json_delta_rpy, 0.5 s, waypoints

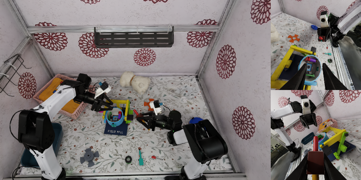R 285 -84 174, 27 96 -1, 81 -24 -54, 30. L 334 73 219, -11 -87 -47, -94 -6 33, 39. Camera -136 -55 900, 65 -1 -76, -2 -100 0

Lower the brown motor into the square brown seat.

{"right": {"position": {"x": -17.0, "y": -2.3, "z": 7.3}, "rotation": {"roll": 0.5, "pitch": -7.7, "yaw": 4.6}, "grip": 0.20}, "left": {"position": {"x": -18.0, "y": -66.6, "z": 13.3}, "rotation": {"roll": -0.9, "pitch": 6.0, "yaw": -10.7}, "grip": 0.44}}
